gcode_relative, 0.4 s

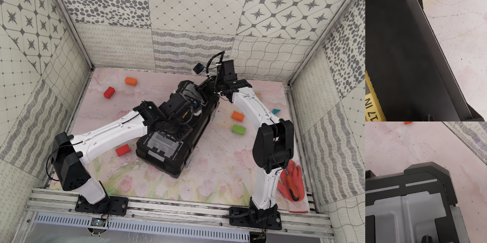R 482 -43 198, 43 62 -66, 82 -57 0, 0. L 268 0 209, 33 -38 -86, -74 -67 2, 0. Camera -121 -6 934, 51 2 -86, 8 -100 2

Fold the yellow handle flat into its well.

T2 G91 G1 X16.1 Y34.4 Z-0.1 A0.3 B0.1 C0.3 S0.0
